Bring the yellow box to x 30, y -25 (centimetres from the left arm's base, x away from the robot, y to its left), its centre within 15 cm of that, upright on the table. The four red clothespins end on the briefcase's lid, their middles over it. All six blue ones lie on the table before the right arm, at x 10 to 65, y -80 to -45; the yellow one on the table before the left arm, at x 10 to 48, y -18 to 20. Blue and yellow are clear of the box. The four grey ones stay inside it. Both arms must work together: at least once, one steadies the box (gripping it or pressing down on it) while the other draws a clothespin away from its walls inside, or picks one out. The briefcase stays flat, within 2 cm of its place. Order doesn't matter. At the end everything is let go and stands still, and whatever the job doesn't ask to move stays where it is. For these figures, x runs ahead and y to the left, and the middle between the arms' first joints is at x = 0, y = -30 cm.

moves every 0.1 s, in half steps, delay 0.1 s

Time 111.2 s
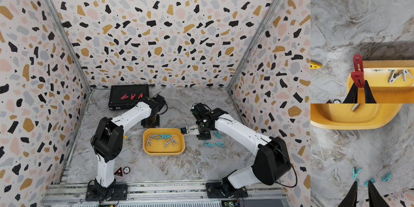C550 R564693351507598518498482598018 L492695367497599517600503499012

R445510493491492510500 L445466560521502498500
R446510495494492511500 L443466561521504498500
R440510497494492511500 L445464565522506500500
R430510499495490513500 L437464572523506499500
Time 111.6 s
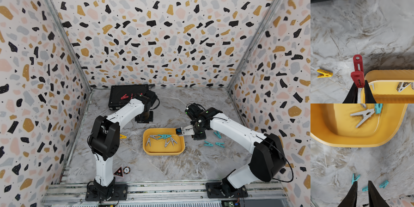C550 R556693351503599517492484598018 L483695374498598520600503499012

R441510499495492513500 L446464562521504498500
R441510499495492513500 L448466566521504498500
R440510497497492512500 L449468569523504497500
R429510497495488513500 L442468579523504497500
